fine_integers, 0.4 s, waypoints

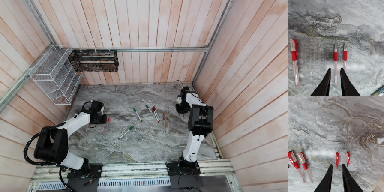R 380 -360 46, 6 -1 -100, 0 -100 1, 24. L 324 245 49, 34 -2 -94, -1 -100 1, 23. Camera -122 -56 889, 63 -2 -78, -3 -100 0
37959,-36001,4607,31317,-4,966,2362,32429,24517,4914,30793,-108,5335,2342

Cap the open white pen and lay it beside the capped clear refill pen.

37965,-36008,1322,31450,-3,-214,2353,32465,24483,1408,31195,-282,3798,2372
